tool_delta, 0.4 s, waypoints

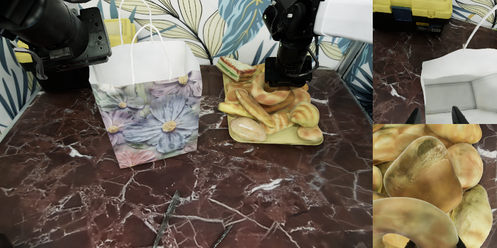R 263 376 477, 26 90 35, 96 -19 -22, 30. L -164 208 345, -8 71 70, 97 -12 22, 36. Camera 511, 1 74 67, 100 -1 0

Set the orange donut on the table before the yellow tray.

R415528480517487481498 L494486525510494499501
